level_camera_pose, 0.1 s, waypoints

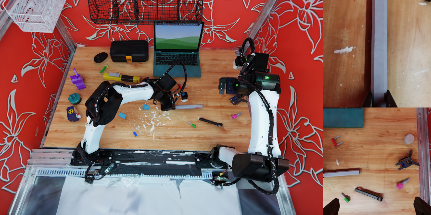R 308 619 418, 1 86 51, 100 0 -2, 96. L 70 846 440, 49 87 3, 6 0 -100, 19. Camera 869, 1 89 46, 100 -1 0
R577655355501586551600500498096 L517711360549587503506500400019

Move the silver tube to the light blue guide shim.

R575656355501586551600500498055 L515702360561579510499514401013
